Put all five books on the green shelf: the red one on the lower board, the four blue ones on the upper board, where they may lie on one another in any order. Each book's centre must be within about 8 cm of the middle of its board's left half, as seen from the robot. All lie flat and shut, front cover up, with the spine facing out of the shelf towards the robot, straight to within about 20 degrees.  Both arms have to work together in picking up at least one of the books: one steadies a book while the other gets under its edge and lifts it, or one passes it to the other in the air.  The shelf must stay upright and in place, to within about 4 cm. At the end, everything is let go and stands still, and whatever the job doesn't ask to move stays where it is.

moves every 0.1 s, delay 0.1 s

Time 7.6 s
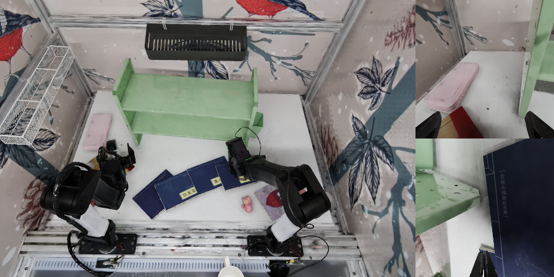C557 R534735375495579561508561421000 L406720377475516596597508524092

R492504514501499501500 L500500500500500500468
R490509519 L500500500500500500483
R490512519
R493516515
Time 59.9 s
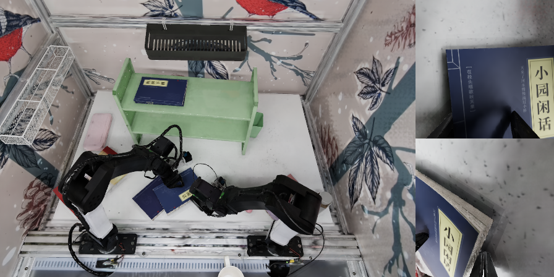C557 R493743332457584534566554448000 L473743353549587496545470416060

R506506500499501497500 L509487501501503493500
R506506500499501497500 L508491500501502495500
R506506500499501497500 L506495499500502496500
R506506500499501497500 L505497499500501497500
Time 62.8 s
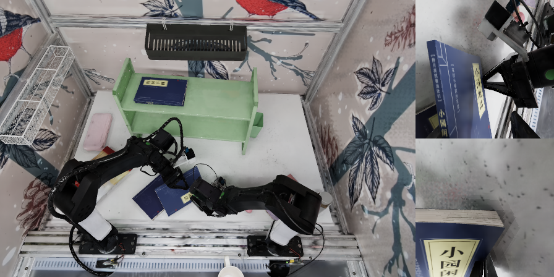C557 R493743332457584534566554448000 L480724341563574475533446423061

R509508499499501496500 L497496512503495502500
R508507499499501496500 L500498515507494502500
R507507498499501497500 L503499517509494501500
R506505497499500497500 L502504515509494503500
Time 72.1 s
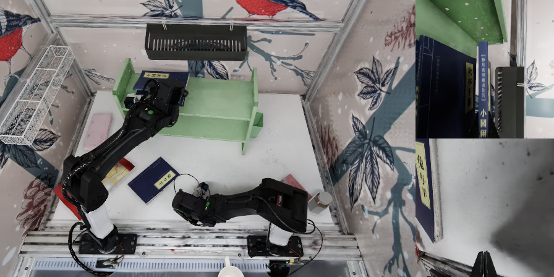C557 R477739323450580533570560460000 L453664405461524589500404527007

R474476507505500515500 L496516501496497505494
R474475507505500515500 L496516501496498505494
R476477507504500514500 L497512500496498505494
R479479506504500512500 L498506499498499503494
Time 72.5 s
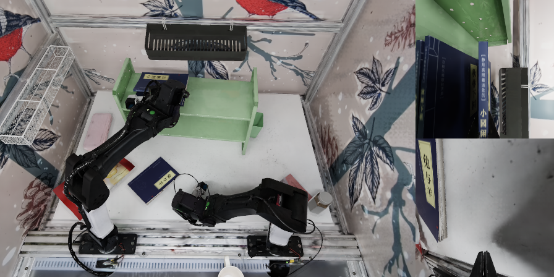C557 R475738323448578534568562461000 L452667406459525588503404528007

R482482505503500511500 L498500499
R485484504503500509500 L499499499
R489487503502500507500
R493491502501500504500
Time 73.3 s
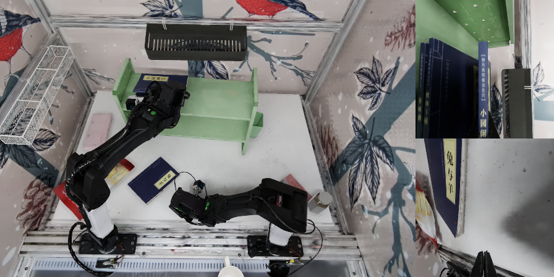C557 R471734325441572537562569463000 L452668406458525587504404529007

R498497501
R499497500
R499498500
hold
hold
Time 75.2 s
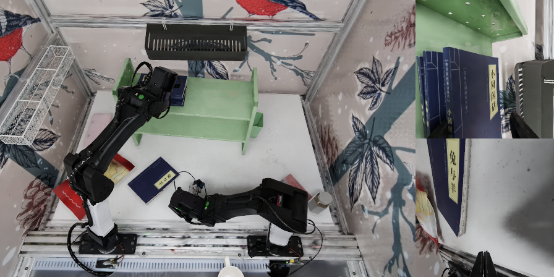C557 R471734325441572537562570463000 L450666406471548583508415552059

L506514459485515499500
L503507449485521505500
L501511442481533517500
L503518441477543527500
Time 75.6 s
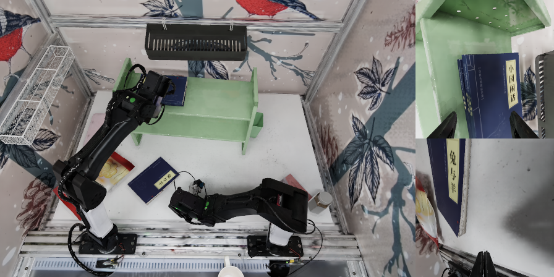C557 R471734325441572537562570463000 L447669394479559578519425563059

L505532445474550532500
L507541449472552534500
L507548454472553533500
L507549457472554531500
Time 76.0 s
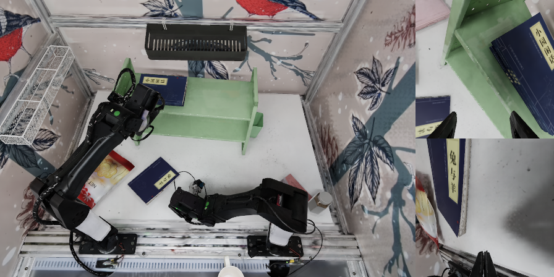C557 R471734325441572537562570463000 L444674378490572568566454559059

L507551459472555529500
L506550460472555526500
L506551461471556523500
L506552461470556521500
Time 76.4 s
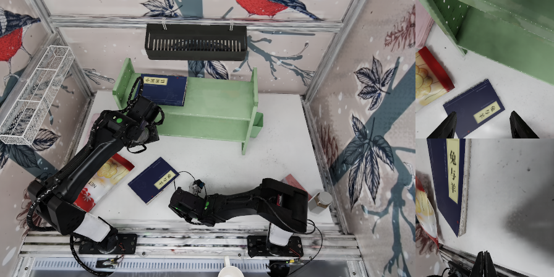C557 R471734325441572537562570463000 L443688368495587549597494522059

L505553462469556517500
L504556463467556515500
L504560465465555511500
L504563465463555508500
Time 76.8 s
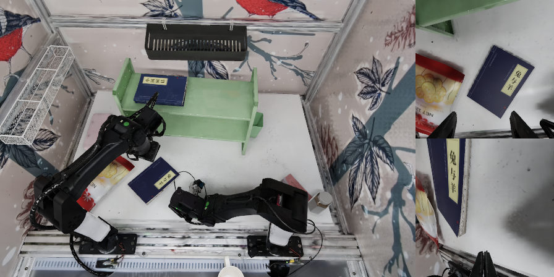C557 R471734325441572537562570463000 L443702359495597524594513467059

L504561465463552504500
L504557465463548500500
L503550467466542496500
L502545468468536494500
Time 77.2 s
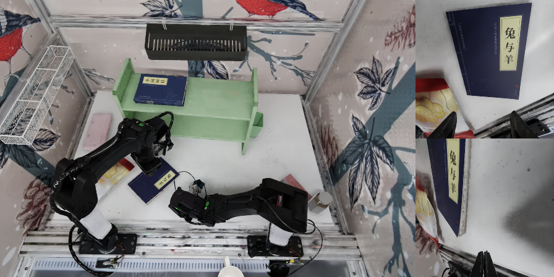C557 R471734325441572537562570463000 L443720353489599493564502423059

L501539470471528493500
L502535471473523493500
L502524476480512495500
L502515481487503497500
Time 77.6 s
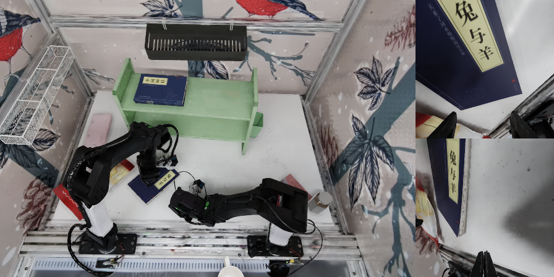C557 R471734325441572537562570463000 L442732348485595473538480410059

L502507485492498498500
L502505486493496498500
L502505486493496498500
L503505487493496498500
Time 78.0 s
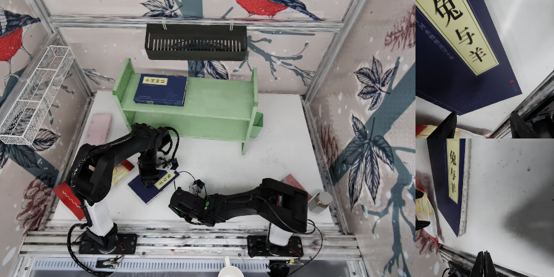C557 R471734325441572537562570463000 L442733347485594470534476409059

L503505487493496499500
L503504489494496499500
L502503491495497500500
L500501493497498501500
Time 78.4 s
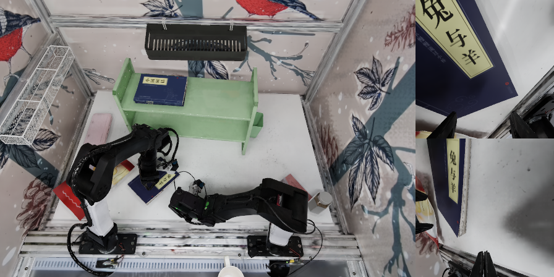C557 R471734325441572537562570463000 L443734345487593466535472410059

L499500496
L499500498
hold
hold
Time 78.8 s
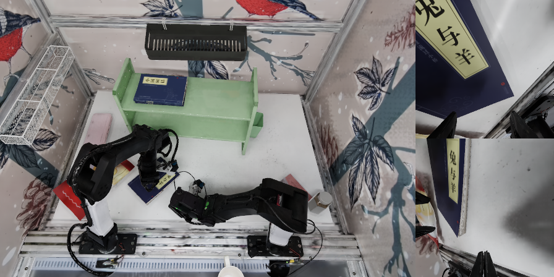C557 R471734325441572537562570463000 L443734344487592464537471412059

hold
R495499503501497502500 L496500504500501501531
R490497506502495503500 L491500507500502501531
R484497512503493505500 L487499513501502502516
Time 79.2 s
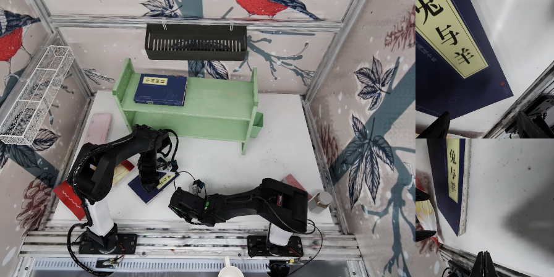C557 R471734325441572536562570463000 L442734344487592464537471412074

R481498517503492505500 L483498519502503502500
R480503520503492505500 L482497523503503502500
R481506520503492504500 L482496524504504502500
R482507518503493503500 L482496523503503502500
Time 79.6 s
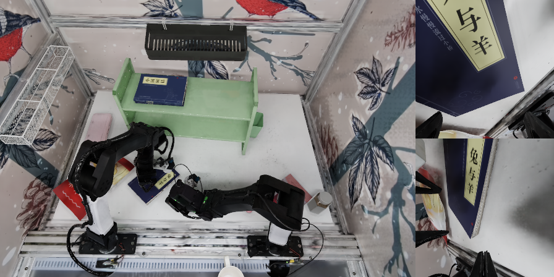C557 R466731329434567534559574468000 L439735346486592462539470413090

R483506517504494503500 L484496521503503503500
R487506514503495502500 L487497518503503502500
R491507511502497501500 L490497514503503502500
R495508508 L493497511502503501500
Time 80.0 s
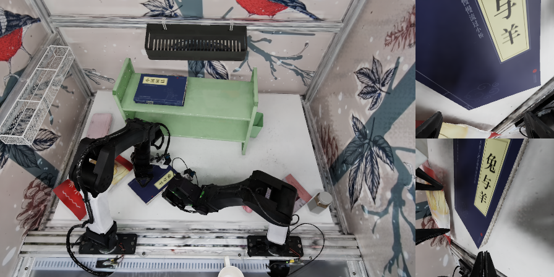C557 R462732335430564532558577472000 L434735352485592463540472413090

R497508505 L496497510502503501500
R499509503 L497497508502503500500
R499509503 L497497507502502500500
R500509503 L497497507502502500500
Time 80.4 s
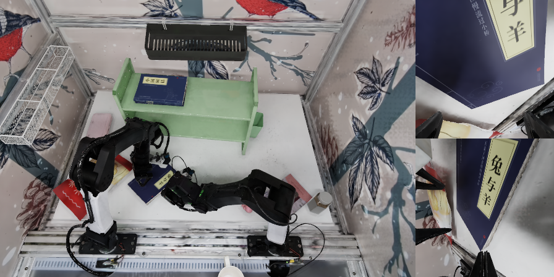C557 R461732335430563532557577473000 L434735352484592463540472413090

R500509503 L497497507503502500500
R500508503 L498497506502502500500
R500504502 L498498504
L499498503
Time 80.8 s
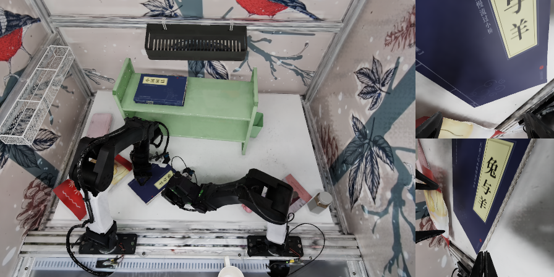C557 R461734336430564532558577473000 L433735354484592464538473412090

hold
hold
hold
hold
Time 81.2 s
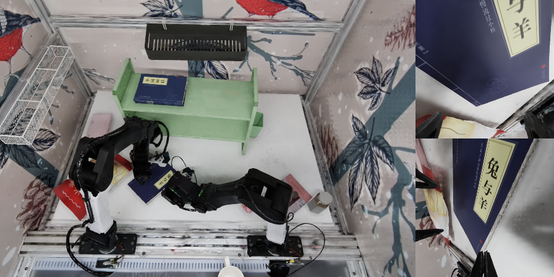C557 R461734336430564532558577474000 L433735354483592465538473411090

R498506501501500501500 L501507503502500500500
R495511503501500502500 L502515505
R495519504 L501522505
R496524504 L501528502
R497521503500500500500 L500528498
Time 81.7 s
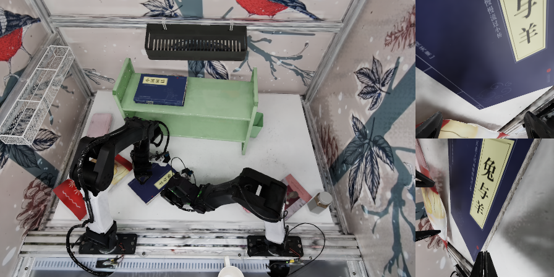C557 R459738337429563532558578474000 L433737355483593466538474411090

R497517503 L501524498
R498511502 L502519499500499500500
R498508503500500500500 L503516498
R498504502 L502513497
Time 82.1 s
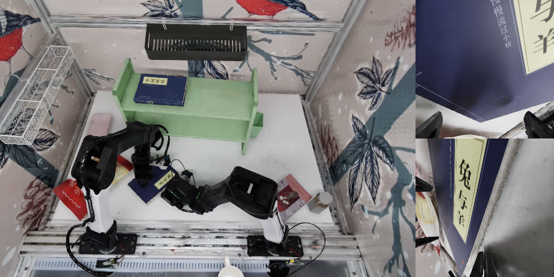C557 R459743338430564532558577474000 L433741354483593466538474411090

R499504500 L502510497
R501504499 L502508497
R501504499 L502508498
R501504499 L502508497
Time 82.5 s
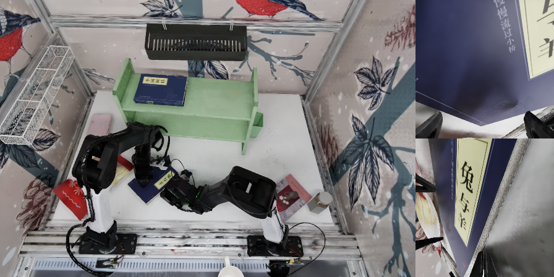C557 R458743339429563532557578474000 L433743354483592466538474411090

R502504499 L502508497
R502503499 L502507497
R502504499 L501504499
R502504499 L501504499
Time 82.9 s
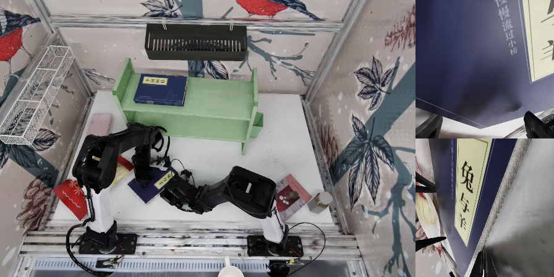C557 R458743339429563532557578474000 L433744354483592466538474411090

R502503499 L501504499
R502503499 L501504499
R502503499 L501504499
R502503499 L501504499
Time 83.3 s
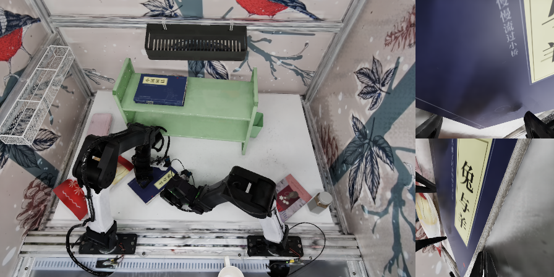C557 R458743339429563532557578474000 L433744354483593466539475411090

R502503499 L501504499
R502503499 L500503499
R502503499 L501503499
R502503499 L500504499
R503505499 L503502496
R504506499499500498500 L506501493498500499500
R504507499 L509499486496500498500
R505507499 L512496480493500496500
R504507499 L512494480493500495500
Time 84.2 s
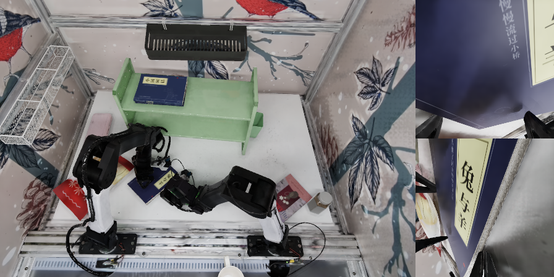C557 R458743339429563532557578474000 L433744354482593467540476412090

R504507499 L511492482493500495500
R505507499 L510488485494500495500
R505507499 L510484485494500495500
R504507499 L509482487495500495500
R504507499 L509481489496500495500
R504507499 L509481489496501495500
R504507499 L509481489495501495500
R504507499 L509481489495500495500
R504507499 L509481489496500495500
R504507499 L509481489496500495500
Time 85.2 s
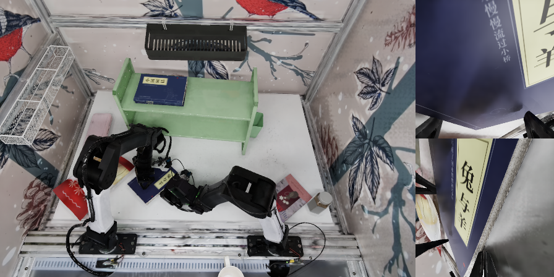C557 R458743339429563532557578474000 L434744353481592466540476412090

R504507499 L509481489496500495500
R504507499 L509482489496500495500
R504507499 L508486488495500496500
R504506499 L506492487495501497500
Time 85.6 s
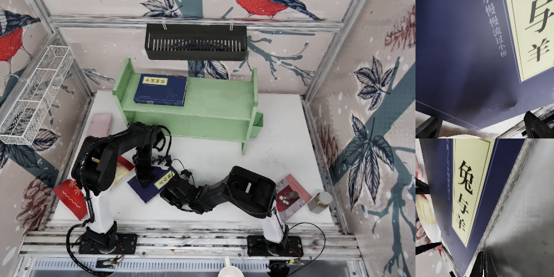C557 R458743339429562532557578475000 L435740353483593467540476411090

R504507499 L505497487494501498500
R504507499 L504499488494500498500
R504507499 L505500488494500498500
R504507499 L505500488494500498500
R504507499 L505500488494500498500
R504507499 L505500488494500498500
R504507499 L505500488494500498500
R504507499 L505500488494500498500
R504507499 L505500488494500498500
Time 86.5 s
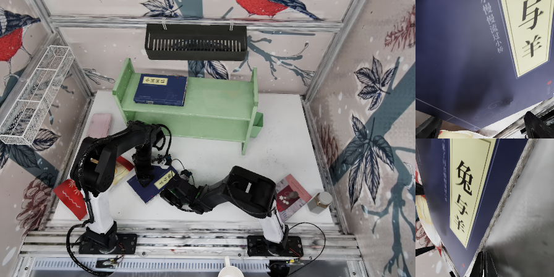C557 R458743339429562532557578475000 L435739353483593467540476411090

R504507499 L505501488494500498500
R504507499 L505501488494500498500
R507510498499501496500 L510504494497500491500
R509515498498501494500 L514507499500500484500
R510516497498501494500 L515506499503499479500
R511518497498501493500 L515505498504498476500
R511518497498501493500 L516503498506498473500
R511517497498501494500 L516502499508498470500
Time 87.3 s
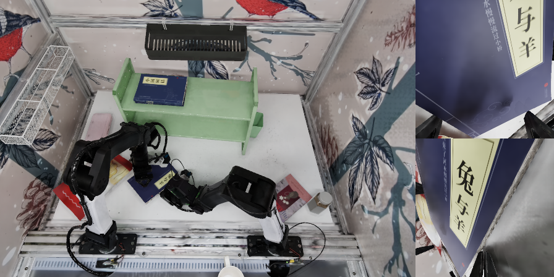C557 R458743339429562532557578475000 L435738354496596472539476411090

R511517497498501494500 L515502499510498468500
R511517497498501493500 L515501499511498467500
R511517497498501493500 L514501499511498467500
R511517497498501493500 L513500499511498468500
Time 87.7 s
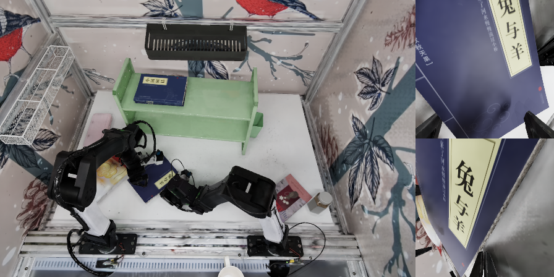C557 R458744339428562532557579475000 L435737354523596484538476410090

R511517497498501493500 L511500498511498471500
R511517497498501493500 L510500497510498474500
R511517497498501493500 L508500496508498478500
R511517497498501493500 L507500494506497482500
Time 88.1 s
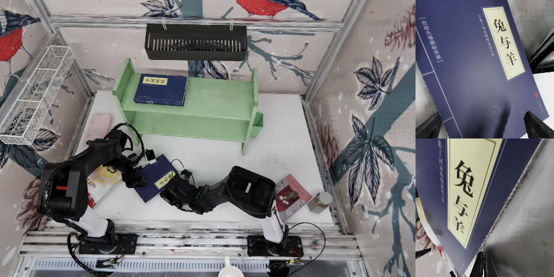C557 R458744339428562532557579475000 L435737353544590495537477410090

R511517497498501493500 L506499490501496487500
R511518497498501493500 L506498485497494492500
R511518497498501493500 L505497482492492497500
R511517497498501493500 L503498478486489502500
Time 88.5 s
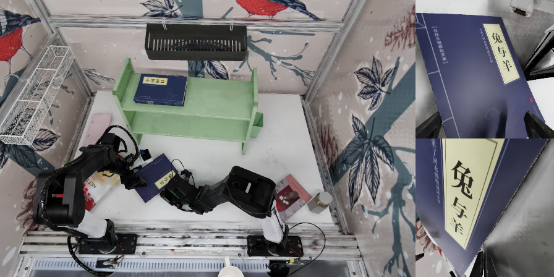C557 R458744339428562532557579475000 L436734353556583504538479410090

R511517497498501493500 L503498481485487503500
R511517497498501493500 L503497483485486504500
R511517497498501493500 L503497483484486504500
R511517497498501493500 L503498482484486504500
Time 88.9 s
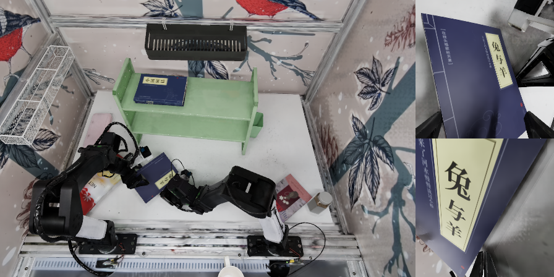C557 R458744339428562532557579475000 L438729352556583508546476415090

R511517497498501493500 L503499482483487504500
R511517497498501493500 L503500481483487505500
R511517497497501493500 L503501481482488505500
R511517497498501493500 L502502481483488505500
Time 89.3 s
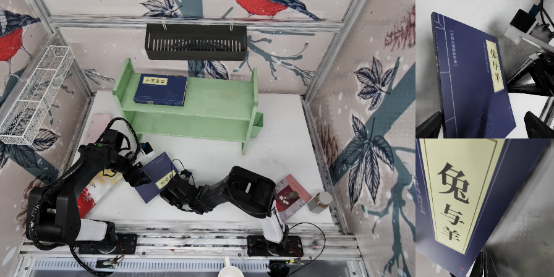C557 R458744339428562532557579475000 L441724351555583508554472421090

R511517497498501493500 L501505481482489506500
R511517497498501493500 L500507481481489507500
R509514497498501494500 L498506494487489508500
R508511497498501495500 L497506508492489510500
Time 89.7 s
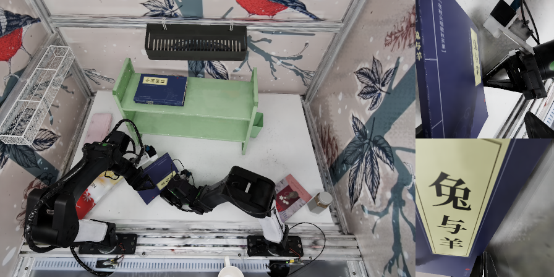C557 R458744339428561532556579475000 L444723342554584494558458430090

R506508497498500497500 L499507515496490510500
R505504497499500498500 L500508519498491510500
R504503497 L501509522501493510500
R504502496499500498500 L502510524503495510500
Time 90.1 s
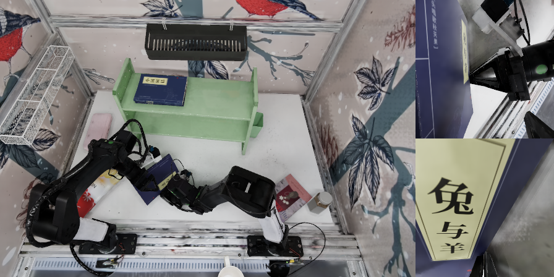C557 R458744339428561532556579475000 L448722339553584486561451438090

R504502496 L498511525505496509500
R504502496 L493510525507495509500
R505502497 L489510526508495508500
R505502497 L489509526508495508500
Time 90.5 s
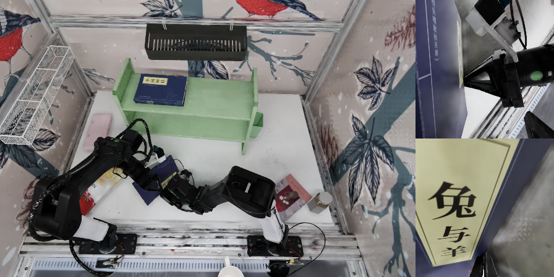C557 R458744339428561532556579475000 L451722339551584483562450440090

R505502497 L489509526509496508500
R504501497 L489509526509496508500
R504502498 L490509524509497507500
R504502499 L492507521508497506500
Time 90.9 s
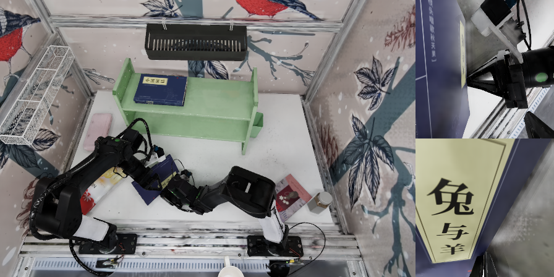C557 R458744339428561532556579475000 L450723340549585484564452440090

R503502499 L493505517507498505500
R503502499 L495502513505499503500
R502501500 L497501507503499502500
R502501500 L499500503
